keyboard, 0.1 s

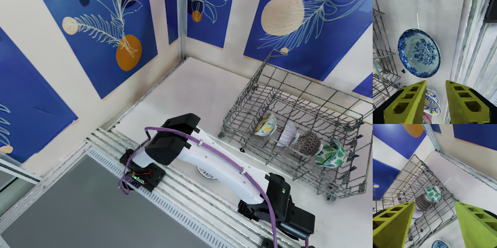R 549 415 161, 51 68 52, 25 46 -85, 70. L 214 611 130, 20 93 29, -47 35 -81, 31. Camera 708, 0 82 58, 100 0 0

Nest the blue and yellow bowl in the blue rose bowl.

L> a12 r2 w7 i1 q1
